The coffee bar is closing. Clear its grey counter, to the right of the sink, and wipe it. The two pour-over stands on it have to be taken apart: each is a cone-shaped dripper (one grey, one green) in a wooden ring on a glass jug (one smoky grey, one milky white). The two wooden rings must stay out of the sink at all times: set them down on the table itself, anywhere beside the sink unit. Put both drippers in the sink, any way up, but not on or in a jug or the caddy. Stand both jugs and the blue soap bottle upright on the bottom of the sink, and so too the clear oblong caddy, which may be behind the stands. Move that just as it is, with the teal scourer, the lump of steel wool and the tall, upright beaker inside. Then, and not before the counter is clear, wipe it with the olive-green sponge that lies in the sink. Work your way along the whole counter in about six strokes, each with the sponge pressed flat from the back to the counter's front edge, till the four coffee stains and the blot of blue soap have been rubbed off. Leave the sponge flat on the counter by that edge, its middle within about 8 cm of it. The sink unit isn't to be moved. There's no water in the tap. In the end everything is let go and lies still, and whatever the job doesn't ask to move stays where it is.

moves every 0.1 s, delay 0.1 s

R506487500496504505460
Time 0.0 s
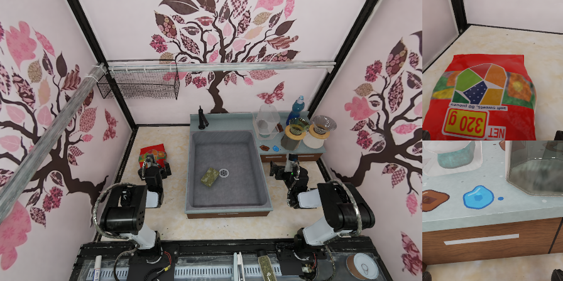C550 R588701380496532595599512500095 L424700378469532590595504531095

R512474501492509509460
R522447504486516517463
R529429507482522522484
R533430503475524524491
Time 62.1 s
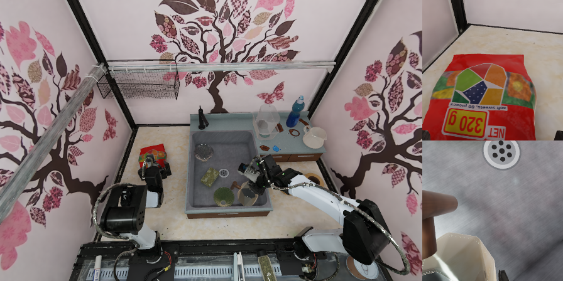C550 R544699348463586536554488583011 L424700378469532590595504531095

R492518491493495502490
R493519490493495501490
R494517491494496501490
R496510493496497501490
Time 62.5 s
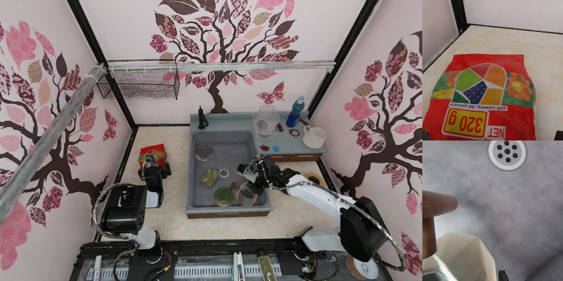C550 R543703347462587531552492585011 L424700378469532590595504531095

R496503497
R498503497
R500503498
R501503498
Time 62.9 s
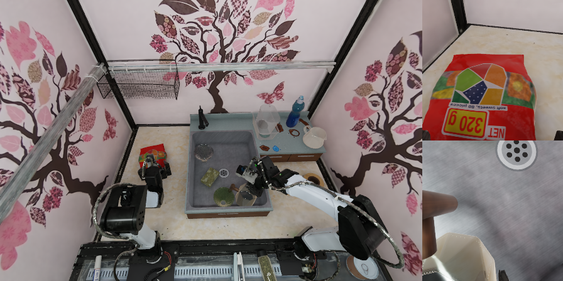C550 R541703347460586530550493586011 L424700378469532590595504531095

R501503498
R501503498
R501503498
R501503498
R501503498
R501503498
R501503498
R501503498499500499521
R501503498499500499521
R501502498499500499518
R503497501
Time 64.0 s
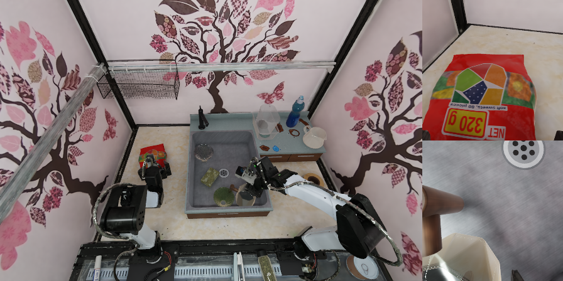C550 R541705345459587528549495587031 L424700378469532590595504531095

R504496502
R504496502
R509485498
R514474494
R518463491501502500500
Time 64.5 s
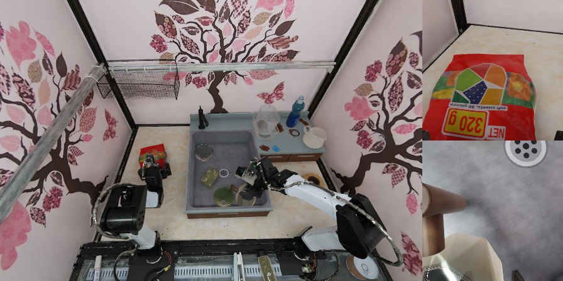C550 R542703344460588527549496587031 L424700378469532590595504531095

R519455492
R527451500502507501500
R536452505500513502500
R549450513499519502500
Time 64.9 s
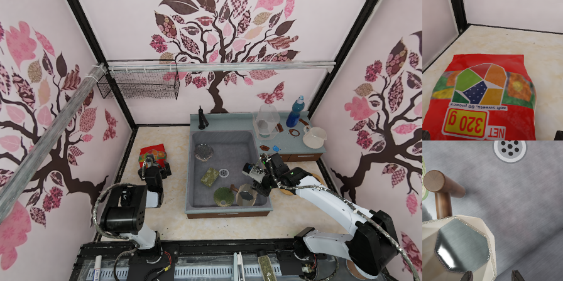C550 R550690344462586532557494582031 L424700378469532590595504531095

R557448517498523503500
R560447522498525504500
R560448523498525504500
R558453527497524504500
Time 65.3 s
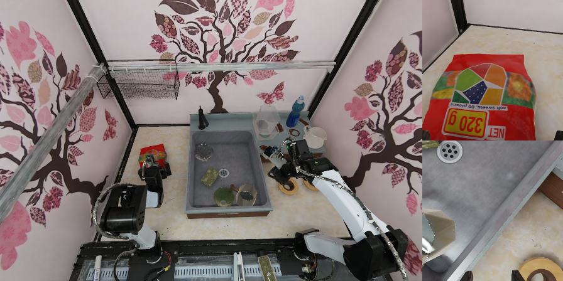C550 R571674353471585544579496561031 L424700378469532590595504531095

R557459531496523505500
R557468538495524505500
R557472542496525506500
R556479548497526506500
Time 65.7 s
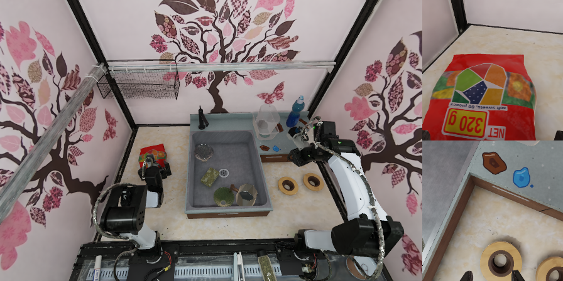C550 R591663367481586548593500536031 L424700378469532590595504531095

R557483550498527506500
R558487553499529506500
R561489554499530505500
R561492554499531504500
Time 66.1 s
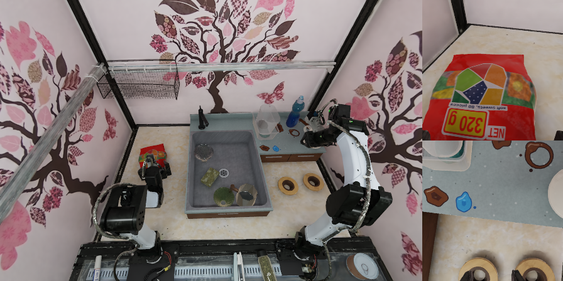C550 R610659385490586550599507509031 L424700378469532590595504531095

R561494554498531504500
R547502542498525503500
R535509531498519502500
R518521517497512502500
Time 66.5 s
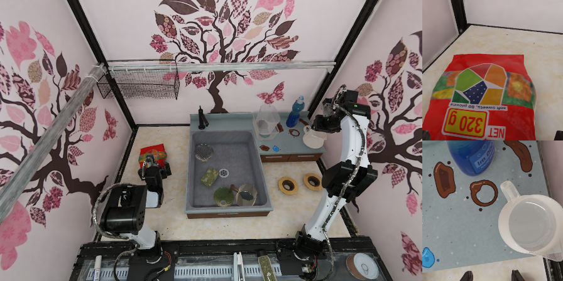C550 R626660402500586551598510483031 L424700378469532590595504531095

R511524517499507501500
R507516513500504499500
R507510511501503499500
R506503510502502498500
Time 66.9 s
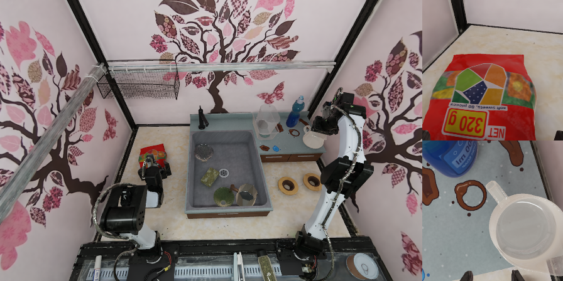C550 R627666404501588547597511477031 L424700378469532590595504531095

R505500508503501498500
R504500508503501498500
R504501508502501498500
R503500506
